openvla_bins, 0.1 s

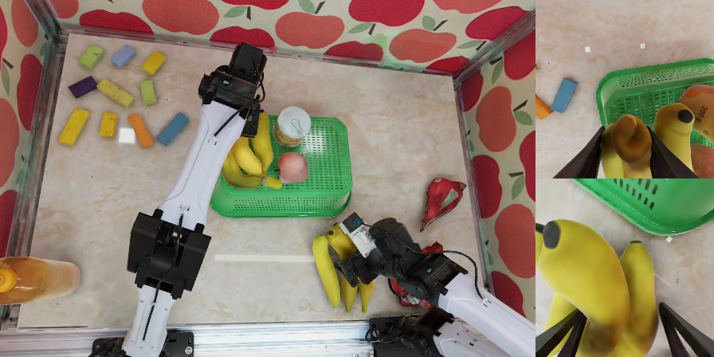R 203 182 856, -39 4 92, 78 -51 35, 88. L -72 -117 770, -5 3 100, 99 12 5, 50. Camera 849, 19 -26 -95

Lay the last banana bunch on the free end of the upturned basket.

128 128 128 128 128 128 255 128 128 128 128 128 128 22
